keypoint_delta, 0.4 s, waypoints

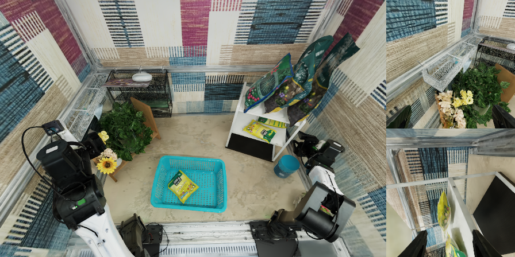R 526 677 485, -3 29 96, -4 95 -29, 56. L -376 420 298, -54 21 81, 83 0 55, 94. Camera 895, -1 78 63, 100 1 0

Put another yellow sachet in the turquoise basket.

R509498592410491482431500485 L500500500
